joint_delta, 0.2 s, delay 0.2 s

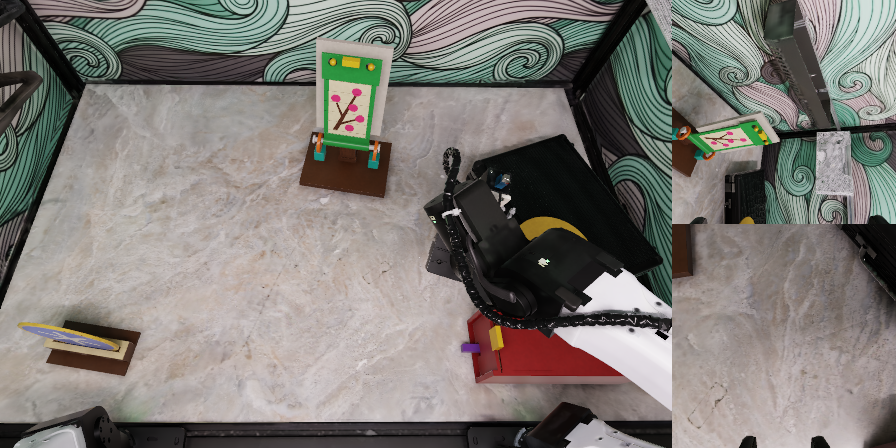R joints 36 71 52 -46 22 49, 267 -189 152, 55 -6 -83, -27 -96 -11, 24. L joints 16 69 92 -46 45 -58, 321 270 453, 82 -51 -27, 8 -35 93, 73. Camera 11 -5 708, 47 -1 -88, 0 -100 1

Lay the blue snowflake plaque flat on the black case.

R625537503538516495499 L500500500500500500501
